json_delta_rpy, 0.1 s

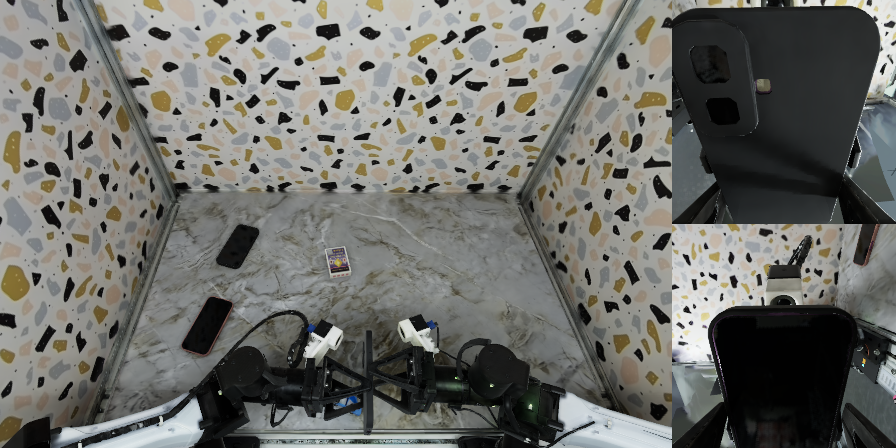R 70 -13 257, 9 99 -5, -2 -5 -100, 82. L 49 11 256, -10 -99 6, 0 6 100, 74. Camera -138 62 889, 65 -1 -76, 0 -100 1

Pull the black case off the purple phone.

{"right": {"position": {"x": 0.5, "y": 0.1, "z": 0.1}, "grip": 0.89}, "left": {"grip": 0.59}}
